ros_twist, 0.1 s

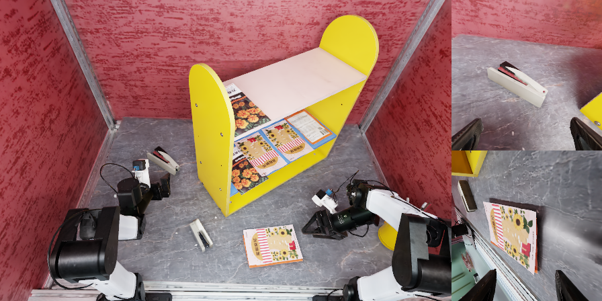R 203 -220 69, -4 69 -72, 9 -72 -69, 59. L 388 305 94, 94 -13 -32, -8 -99 15, 88. Camera -133 64 871, 64 -1 -77, 1 -100 2

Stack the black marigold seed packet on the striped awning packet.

right_twist: {linear: {x: -0.002, y: 0.001, z: 0.003}, angular: {x: 0.00, y: 0.00, z: 0.00}}
right_gripper: {position: 0.060}
left_twist: {linear: {x: 0.000, y: 0.000, z: 0.000}, angular: {x: 0.00, y: 0.00, z: 0.00}}
left_gripper: {position: 0.088}
